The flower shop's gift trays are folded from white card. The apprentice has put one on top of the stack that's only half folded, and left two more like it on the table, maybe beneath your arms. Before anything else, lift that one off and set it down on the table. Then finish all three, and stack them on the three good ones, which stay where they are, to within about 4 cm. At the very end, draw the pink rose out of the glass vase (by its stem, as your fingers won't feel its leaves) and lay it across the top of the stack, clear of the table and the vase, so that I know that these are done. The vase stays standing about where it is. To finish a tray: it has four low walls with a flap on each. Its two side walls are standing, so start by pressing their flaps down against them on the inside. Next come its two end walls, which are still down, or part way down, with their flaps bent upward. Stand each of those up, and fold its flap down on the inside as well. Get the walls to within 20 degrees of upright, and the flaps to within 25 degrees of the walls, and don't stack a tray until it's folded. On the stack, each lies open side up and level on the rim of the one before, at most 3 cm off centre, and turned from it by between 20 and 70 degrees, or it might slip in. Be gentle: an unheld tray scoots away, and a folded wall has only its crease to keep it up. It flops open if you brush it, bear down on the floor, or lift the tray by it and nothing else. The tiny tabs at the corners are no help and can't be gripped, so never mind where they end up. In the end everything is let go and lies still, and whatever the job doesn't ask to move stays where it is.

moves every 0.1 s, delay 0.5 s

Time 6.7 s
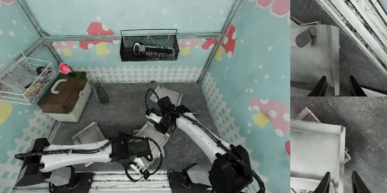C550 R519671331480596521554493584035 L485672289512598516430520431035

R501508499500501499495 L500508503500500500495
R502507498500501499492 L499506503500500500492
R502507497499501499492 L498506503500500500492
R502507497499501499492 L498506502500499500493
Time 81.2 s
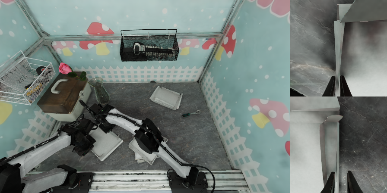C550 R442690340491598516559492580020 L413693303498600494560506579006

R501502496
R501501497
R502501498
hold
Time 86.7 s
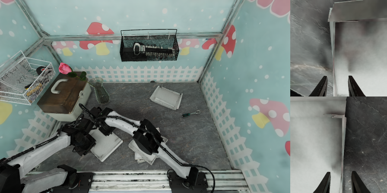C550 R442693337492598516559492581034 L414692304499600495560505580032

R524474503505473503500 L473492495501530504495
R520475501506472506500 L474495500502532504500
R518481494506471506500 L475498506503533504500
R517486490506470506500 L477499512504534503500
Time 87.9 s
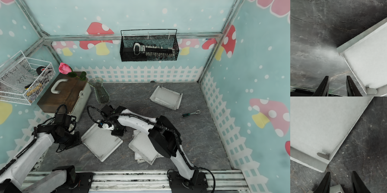C550 R459685330485598512501488599034 L397681312498600508595499530024

R490491472505471505500 L507498537509531500500
R489492474504473504500 L509498534509529500500
R492492482503480504500 L509498527508523500500
R492493486503482503500 L510499522507521500500
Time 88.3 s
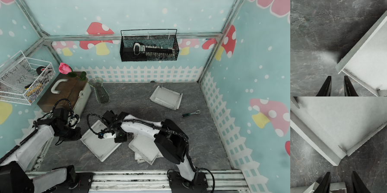C550 R458684320480597510474485595034 L395681323501599514600499500018

R492494488502483503500 L511500519506520499500
R492495488502483503500 L511501518505519499500
R492495490501486503500 L510501516505515499500
R492497492501487503500 L510501514505514499500
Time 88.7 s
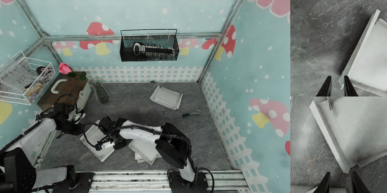C550 R454684311476597507449481584034 L396681332505598519596500472018

R491498494501487503500 L510501512505514499500
R490500494501486503500 L510501512505515499500
R489502494501486502500 L510502512505515499500
R490504494501488502500 L509502511504513498500
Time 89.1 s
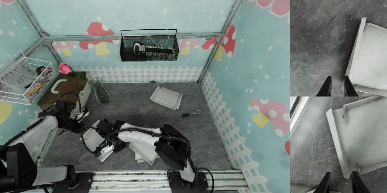C550 R452684308474597505438479576034 L399681336508597521591501458018

R493504495500492501500 L508501510503509498500
R495502497500495501500 L506500509503506498500
R496501498499497501500 L506499508503504498500
R496501499 L505499507502503498500
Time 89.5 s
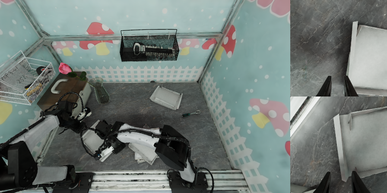C550 R450683307473596504431477569034 L400682337510597523586503449018

R497501498 L505500506502503498500
R497501498 L504500505501502499500
R498501499 L503500503
R498500499 L501500502
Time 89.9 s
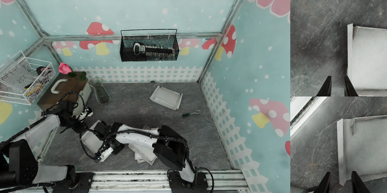C550 R449684306472596503427477565034 L401682338512597523583503444018

hold
hold
hold
hold
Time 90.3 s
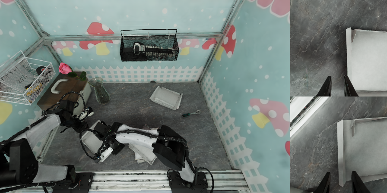C550 R448684305472596502427477564034 L402682339513596524582503442018

hold
R498511501 L499510501
R496523502 L499519503
R496528502 L499527502
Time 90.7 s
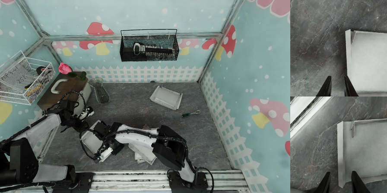C550 R448684305471596502427477564034 L403682340514596524581503442018

R499529501 L500531498
R502523500 L500527497
R502517500 L500522498
R502513500 L501516498
R503512500 L502513496
R505511499500500498495 L502510495
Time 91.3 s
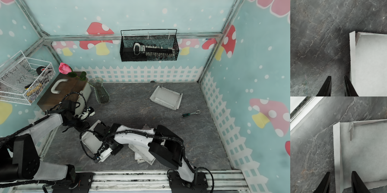C550 R446690306471596502427476564034 L402688341514596524581503442018

R506509499500500498495 L502508494
R507508498499500498492 L502507493
R508508498499500498492 L502507492
R508508498499500497493 L502507492
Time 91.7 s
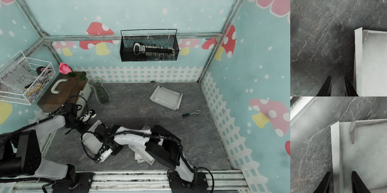C550 R445693307470595503427475564034 L402692341513596525581504442018

R508508498 L502507492
R506505499 L501506493
R505504500 L500503495
R503503500 L500501498
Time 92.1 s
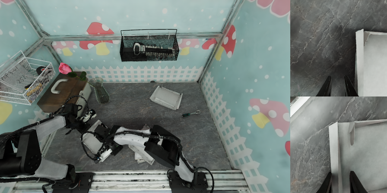C550 R445693307469595502427475563023 L403693342513596526581505442018

R502501501500500500495
R501501501500500500495
R501500501500500500492
R499499500501500500492
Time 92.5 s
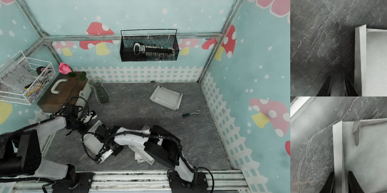C550 R446695306471596502426476563022 L403694340514596524581503441018

R499499500501500500493
R499499501501500500494
R499499502500501500495
R499499502500501500495
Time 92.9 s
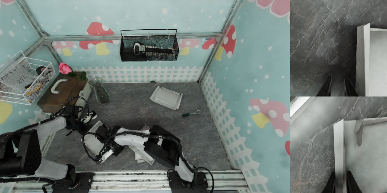C550 R446695306471596502426477563015 L403694340514596524581503442018

R499497502501500501506 L502500497
R498495501 L505500495
R498495501 L508498493
R499495501 L509495494
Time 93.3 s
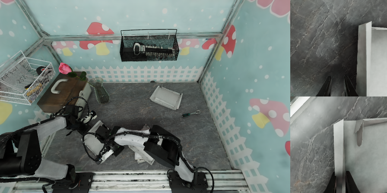C550 R446695306471596502426477563014 L403694340514596524581503442018

R499495502 L508492496
R499495502 L507491496
R498495502 L506492497
R498495502 L505492497
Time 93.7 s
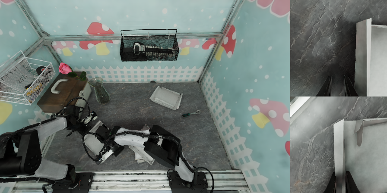C550 R446695306471596502426477563014 L405695338514597522581502442018

R498495502 L503491497
R498495502 L503489497
R498495502 L503487496
R498495502 L503485497
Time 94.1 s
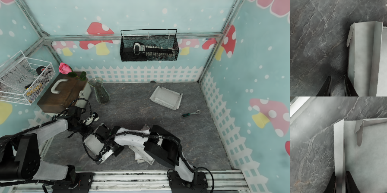C550 R446695306471596502426477563014 L407694337513596524581503441018

R497495501 L503486497
R497495502 L505488497
R497495502 L506489496
R497495502 L508491495
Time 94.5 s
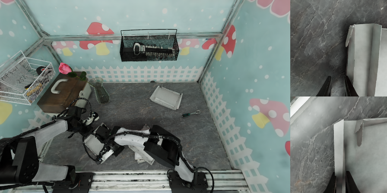C550 R447696306472596501426478563014 L408692336512596525581504442018

R496495502 L509493494
R496495502 L508496494
R495495502 L508499493499501497500
R494496502 L507500493499501497500
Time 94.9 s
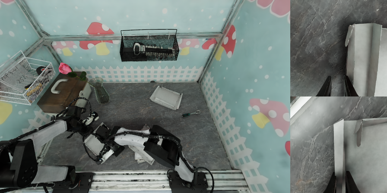C550 R447696305473596501425478563014 L408691336512596525582505442018

R494496502 L507499493499501497500
R495497502 L507498493499502497500
R495498502 L507498493499502496500
R495498502 L507498493498502496500
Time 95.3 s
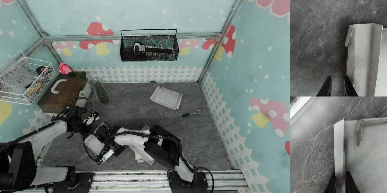C550 R448695305474596501425479563014 L409690336511596526582507443018

R495499501 L507499493498502496500
R496500501 L507499493498502496500
R496500501 L507500493498502496500
R496500502 L507500493498502497500
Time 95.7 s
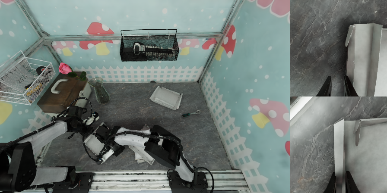C550 R447695306473596502426478563014 L409690336510596527582507443018

R496500501 L507501494497502497500
R496500501 L506502494497502497500
R496500501 L506502494497502497500
R497500502 L506502494497501497500
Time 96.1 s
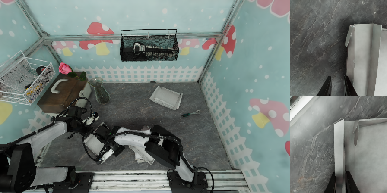C550 R447694306473596502426478563014 L409689336510596528582508443018

R497500502 L508502492497501497500
R496500501 L511502490497501497500
R496500501 L513502488497501497500
R496500501 L515502487497501497500
R495500502 L513504487495501497500
R494500503 L510506487495500497500
R492499504501500503500 L508507487494500497500
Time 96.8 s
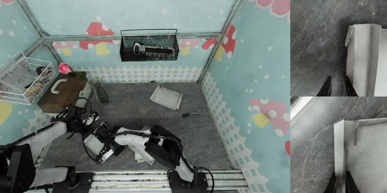C550 R447694306473596502426478563014 L409689336510595528582508443017

R493499504501500503500 L508507488494500497500
R498501501500500500506 L505504493496500498500
R510508495498500495500 L498500503
R520513491496500490506 L492499509503497504500
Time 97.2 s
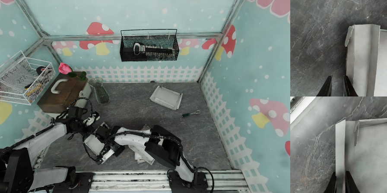C550 R447694305473596501426478563012 L411688335511595529581508442017

R522513491496500490500 L491499511504497504500
R521513491496500490506 L492499511504498504500
R519512492496500491500 L493499510503498504500
R515510493497500493506 L494499508503499503500
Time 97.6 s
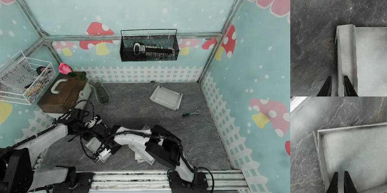C550 R440691308463593505429468562008 L415690329518596521580499440017

R511508496498500495500 L496498506503499502500
R507506497499500497506 L498497505
R505504498 L499497504
R502503499499500498506 L500497502
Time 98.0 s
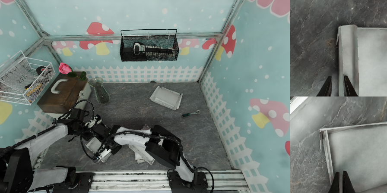C550 R443692307466594504428471563004 L414690330516596522580500441017

L500497501
R497500501 L500497501
R496499501 L500497501
R495497502 L500497501
